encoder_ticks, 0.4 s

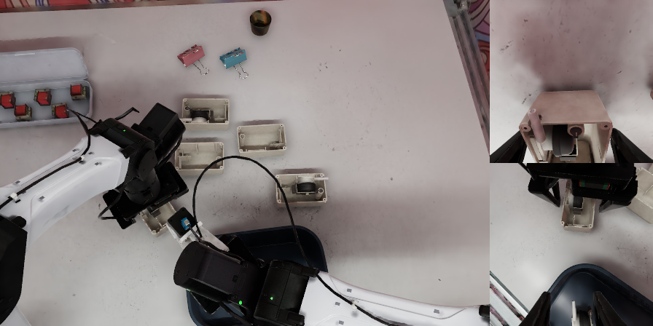R joints 72 86 55 -26 12 24, 152 38 108, 37 44 -82, 70 -71 -7, 41. L joints -31 105 69 -55 2 -64, 266 136 33, -4 -2 -100, 55 -83 -1, 77. Camera 10 -15 878, 38 -2 -93, 1 -100 2
2862,3028,2672,1755,2182,2326,41,1694,3244,2828,1421,2067,1322,77

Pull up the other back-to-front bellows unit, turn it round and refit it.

2886,2885,2542,1713,2140,2344,43,1659,3214,2804,1448,1992,1259,78
